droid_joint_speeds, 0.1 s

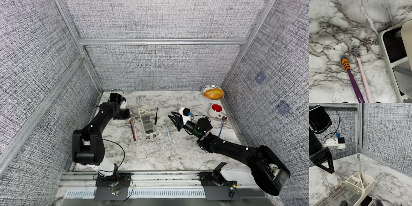R joints 35 72 27 48 -17 1, 289 -41 249, 61 79 5, 79 -61 0, 25. L joints -2 91 69 -45 12 -4, 366 254 124, 37 -23 -90, -6 -97 23, 26. Camera -127 57 853, 65 0 -76, -1 -100 -1

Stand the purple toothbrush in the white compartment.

[0.00, 0.00, 0.00, 0.00, 0.00, 0.00, 0.72, -0.09, 0.51, 0.36, -0.38, -0.20, -0.30, 0.71]
